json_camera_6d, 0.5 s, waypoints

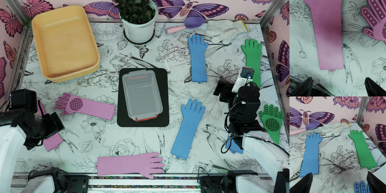R 335 -57 813, 21 -69 69, 98 19 -11, 91. L -347 132 788, -6 28 96, 82 -53 21, 88. Camera 864, 1 -38 -93
{"right": {"position": [0.335, -0.057, 0.813], "rotation": [0.055, -0.701, -0.712, 0.975, 0.191, -0.112], "gripper": 0.091}, "left": {"position": [-0.347, 0.132, 0.788], "rotation": [-0.566, -0.800, 0.200, 0.822, -0.530, 0.207], "gripper": 0.088}}

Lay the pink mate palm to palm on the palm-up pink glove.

{"right": {"position": [0.335, -0.057, 0.813], "rotation": [0.055, -0.700, -0.712, 0.975, 0.191, -0.112], "gripper": 0.091}, "left": {"position": [-0.351, 0.150, 0.776], "rotation": [-0.588, -0.753, 0.295, 0.808, -0.545, 0.223], "gripper": 0.086}}
